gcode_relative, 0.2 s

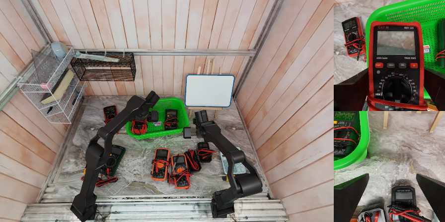R 371 -247 98, 50 -2 -86, -1 -100 2, 85. L 430 87 161, 40 23 -89, 10 -97 -21, 71. Camera -116 -59 907, 63 -1 -78, -1 -100 0

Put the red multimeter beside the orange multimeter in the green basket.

T1 G91 G1 X-7.0 Y-6.9 Z-5.7 A0.1 B0.6 C0.5 S85.8
T2 G91 G1 X11.4 Y0.3 Z0.9 A0.4 B-0.6 C-2.4 S30.6
